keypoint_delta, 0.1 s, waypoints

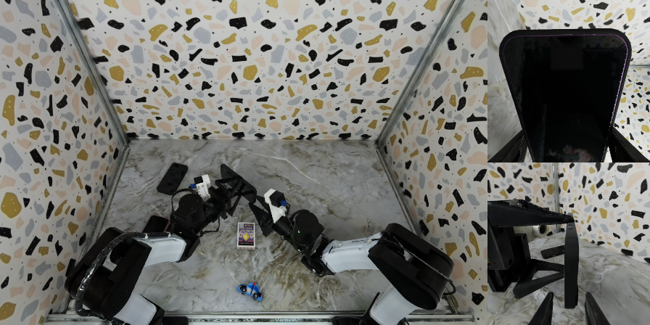R 48 703 445, -71 2 71, 71 0 71, 31. L -8 682 486, 70 1 72, -1 -100 2, 74. Camera 889, 1 76 65, 100 -1 0

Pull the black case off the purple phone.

R490499513503497503497498496 L500500500500511500499490501
